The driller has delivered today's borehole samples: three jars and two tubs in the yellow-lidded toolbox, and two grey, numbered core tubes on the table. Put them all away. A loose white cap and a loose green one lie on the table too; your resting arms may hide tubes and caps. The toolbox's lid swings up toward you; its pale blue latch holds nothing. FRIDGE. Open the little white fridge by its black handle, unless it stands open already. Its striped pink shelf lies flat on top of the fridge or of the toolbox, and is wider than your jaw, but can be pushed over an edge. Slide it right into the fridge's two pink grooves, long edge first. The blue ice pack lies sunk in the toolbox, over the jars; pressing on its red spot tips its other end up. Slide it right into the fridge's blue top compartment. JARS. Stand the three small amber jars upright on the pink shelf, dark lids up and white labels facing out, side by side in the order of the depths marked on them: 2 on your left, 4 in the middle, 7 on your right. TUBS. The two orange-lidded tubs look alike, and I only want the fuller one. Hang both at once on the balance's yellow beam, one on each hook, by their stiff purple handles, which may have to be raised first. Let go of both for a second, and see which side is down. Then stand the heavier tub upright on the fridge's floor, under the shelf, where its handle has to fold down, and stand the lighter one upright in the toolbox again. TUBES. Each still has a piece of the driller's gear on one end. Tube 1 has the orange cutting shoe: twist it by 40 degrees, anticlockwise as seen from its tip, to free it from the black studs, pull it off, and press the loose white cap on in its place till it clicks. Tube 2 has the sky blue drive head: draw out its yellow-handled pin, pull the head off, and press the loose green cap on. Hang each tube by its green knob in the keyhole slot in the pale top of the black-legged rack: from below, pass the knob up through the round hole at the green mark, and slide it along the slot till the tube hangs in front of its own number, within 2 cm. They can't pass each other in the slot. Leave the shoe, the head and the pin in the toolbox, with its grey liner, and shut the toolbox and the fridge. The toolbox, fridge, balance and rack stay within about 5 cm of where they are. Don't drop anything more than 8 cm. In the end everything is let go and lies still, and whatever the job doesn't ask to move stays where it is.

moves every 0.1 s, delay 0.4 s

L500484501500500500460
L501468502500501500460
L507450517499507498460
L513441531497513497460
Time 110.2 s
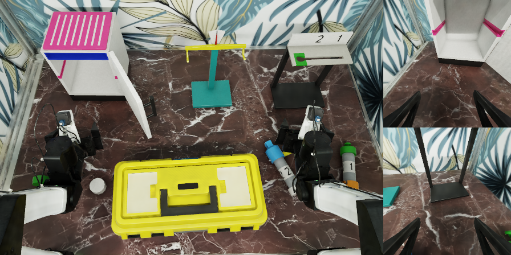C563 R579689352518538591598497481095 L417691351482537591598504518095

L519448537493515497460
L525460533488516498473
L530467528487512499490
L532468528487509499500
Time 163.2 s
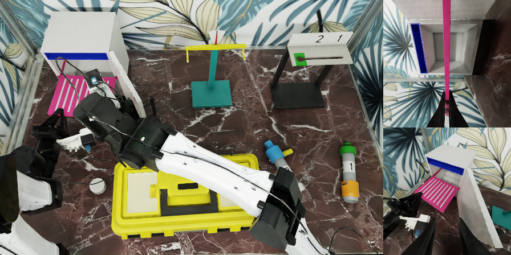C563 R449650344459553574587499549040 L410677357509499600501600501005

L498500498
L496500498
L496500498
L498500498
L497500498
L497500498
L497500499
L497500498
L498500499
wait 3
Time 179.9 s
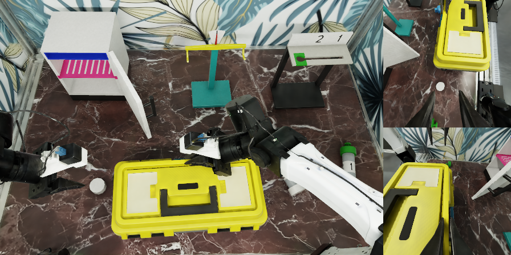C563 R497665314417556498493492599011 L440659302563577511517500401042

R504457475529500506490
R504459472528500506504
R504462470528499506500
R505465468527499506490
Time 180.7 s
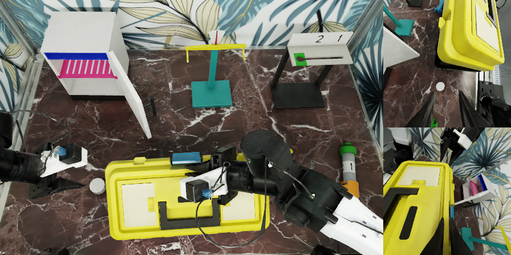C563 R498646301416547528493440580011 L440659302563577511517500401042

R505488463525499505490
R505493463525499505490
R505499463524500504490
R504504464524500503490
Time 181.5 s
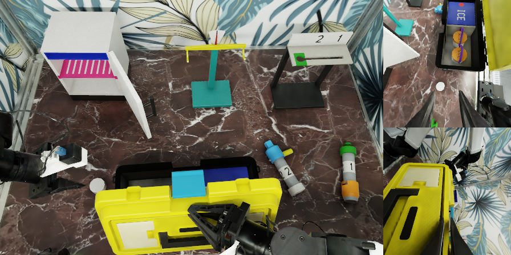C563 R499637278413518545497406533011 L440659302563577511517500401042

R503512483512501501490
R503512482513502501504
R503511489508502501490
R503511491507502501500
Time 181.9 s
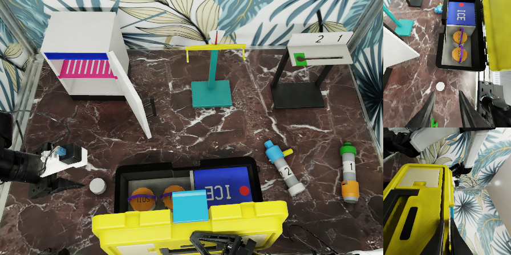C563 R500637267412504547500400509011 L440659302563577511517500401042

R502512492506502501504
R502512492506502501490
R502511493505502501500
R502511494504502501504
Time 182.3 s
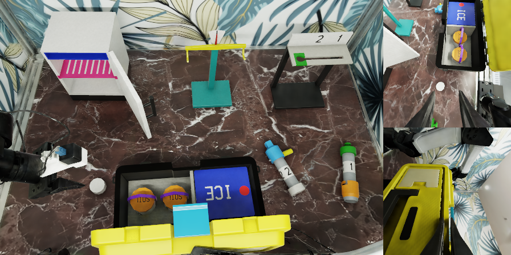C563 R501638262412497547501400495011 L440659302563577511517500401042

R502511494504502501500
R502511495504502500490
R502510498
R503509500500501500504
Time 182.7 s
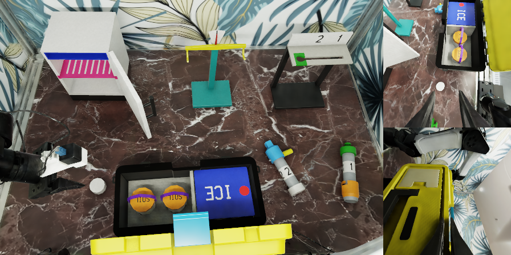C563 R501639259412492547502401487011 L440659302563577511517500401042

R503508502
R502508502498501500490
R502508502
R502508502498501500504
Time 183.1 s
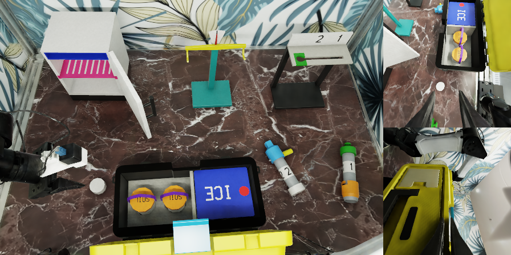C563 R501640256412489547502402481011 L440659302563577511517500401042

R502508502
R502508503498501500490
R502508503498502500490
R502507503497502499490
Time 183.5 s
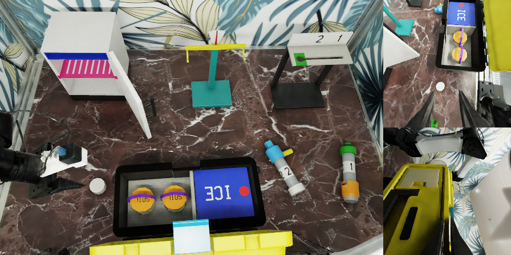C563 R501640256412489547502402481011 L440659302563577511517500401042

R502507504497502499490
R502507504497502499490
R502507503497502499490
R502507503497502499490
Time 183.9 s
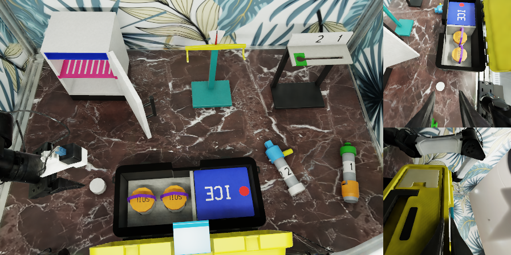C563 R501640256412488546503402480011 L440659302563577511517500401042

R502507503497502499490
R502507503497502499490
R502507503497502499490
R502507503497502499533 L514504497
R502507503497502499533 L529508495500500499500
R502504504499502499524 L528507496
R502492494 L529506500502497498500
R503494485 L531507504503495498500
R503495478 L540510502502496497500
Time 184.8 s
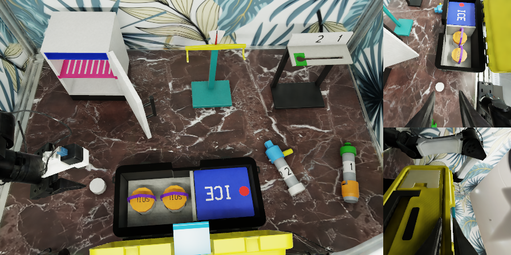C563 R501643256412490546502402482031 L442660301563577509516499401042

R502493486501503502500 L529505506503495498500
R509478497494504505500 L528505512503493497500
R515463504488505508500 L532506514503492496500
R517455503483504509500 L541509511503495494500
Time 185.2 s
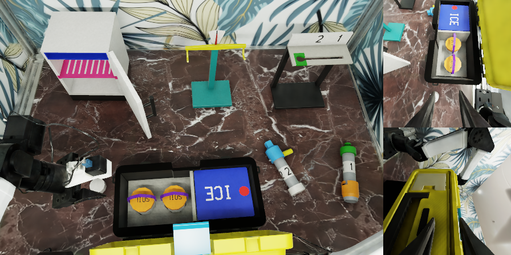C563 R501646252411493545499402483044 L453663297564576507513498401042

R511464502487503507500 L530503513504494495500
R513467506486503504500 L509499515505496492500
R516465509484503503500 L492496512505500488500
R516463509484502504500 L489497507505503489500
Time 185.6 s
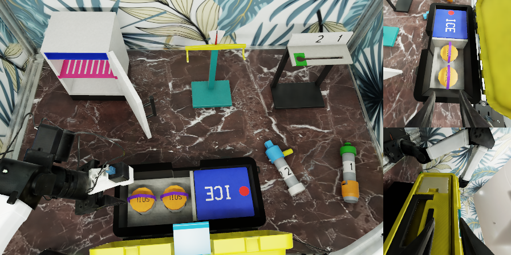C563 R503645248412495547499401486044 L464667294566575506513496401042

R517461513481503505500 L492503498506508490500
R517467514481503502500 L494510491506511491500
R513474510485502501500 L495510492505509493500
R513474516482502501500 L504513497505507495500
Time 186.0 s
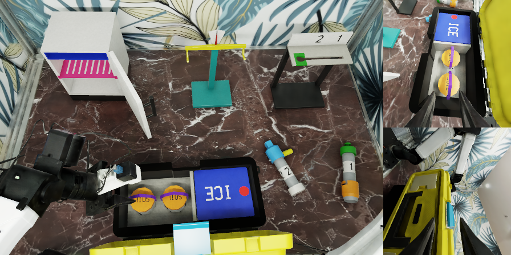C563 R508635249413498549504400503044 L466669297569572509518495402042

R512477521480502501500 L514516500505506496500
R507474530476502501500 L513513503505504496500
R503477536473502501500 L509504507505502496500
R494488538475500499500 L505496510505500497500
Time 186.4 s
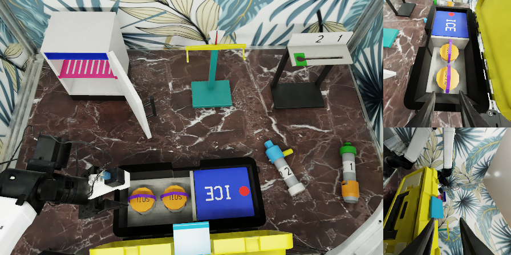C563 R512624253414504551509403523044 L462673294573568507513496401042

R486494533476497498500 L504496508504500497500
R482496524480493499500 L503496506503500498500
R476496518481490500500 L503497505503500498500
R473494517481488502500 L503497504502500498500
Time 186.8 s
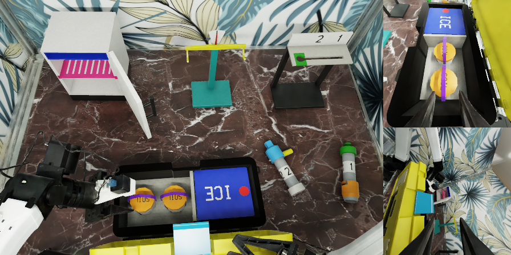C563 R515616264418515556514411544044 L465678293575567504509497400042

R472492521481489504500 L502498503
R472494520481488505500 L501498501
R472497517480487505500
R476495512484488506500
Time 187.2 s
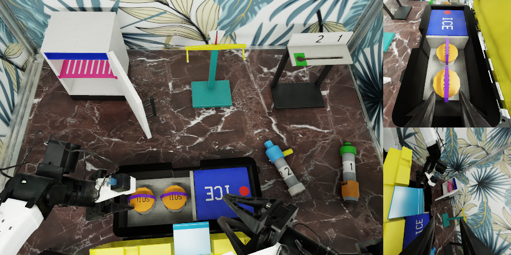C563 R512619278424531557513422561044 L465677294575566506509499400042

R478499509484488507500
R480506508484488506500
R485502508486490507500
R486510504487489506500
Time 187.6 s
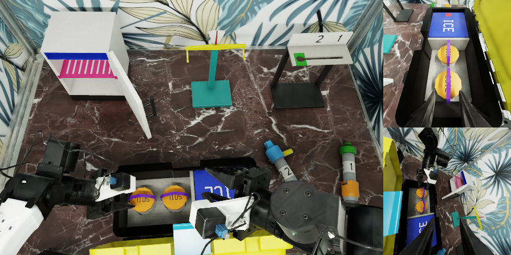C563 R505625290426547549512438577044 L466677295576565507509500400042

R487516501487489506500
R489522501487489505500
R489524501488489505500
R488523501489489506500
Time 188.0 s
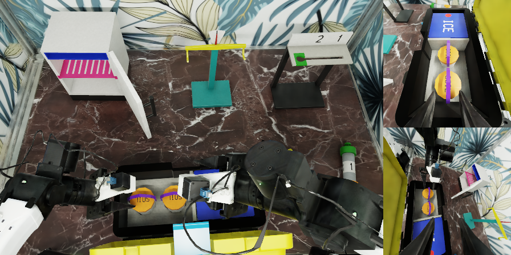C563 R501633296426556536509455589044 L466677295576565507509500400042

R489523500490489507500
R489512501494490508500
R489512501495490508500
R488514503494490508500
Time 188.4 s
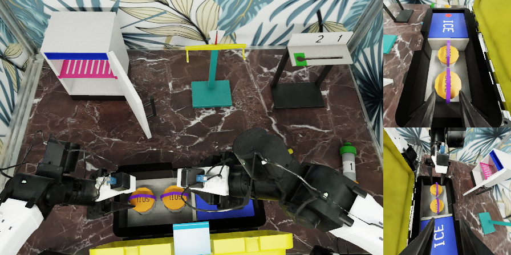C563 R501647296427565521504474597044 L466677295576565507509500400042

R489522504493490507500
R490516504495491507500
R487511503499491508500
R484505503502491510500
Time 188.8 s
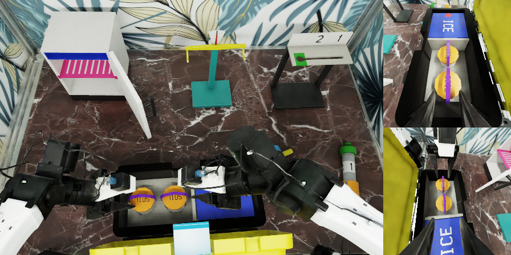C563 R501658296427568508501489599044 L466677295576565507509499400042

R483505504503492509500
R485503505504493509500
R484499506506493509500
R484496505507494509500
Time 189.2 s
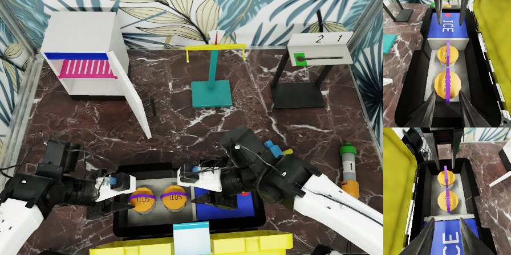C563 R501669296429570497499503600044 L466677295576565507509499400042

R484494505507494509500
R485494505506495509500
R485494504506494508500
R485495503506494508500
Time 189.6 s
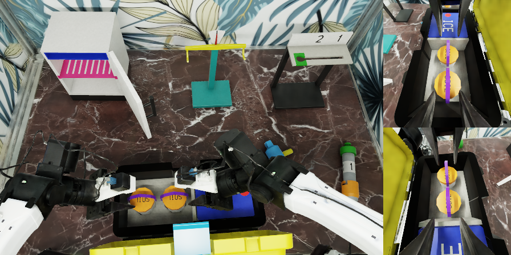C563 R499675296429570494497506600044 L466677295576565507509499400042

R485495502506494508500
R487493501506495508500
R489492502505495507500
R491492502505495506500
